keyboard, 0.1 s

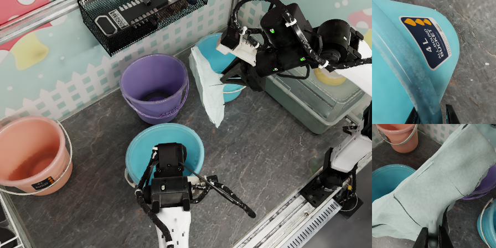R 98 570 478, -76 64 15, 20 0 98, 9. L -41 775 269, -7 93 35, 19 36 -91, 19. Camera 962, 0 86 52, 100 0 0

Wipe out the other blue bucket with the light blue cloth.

R> x9 L> a13 q3 x14
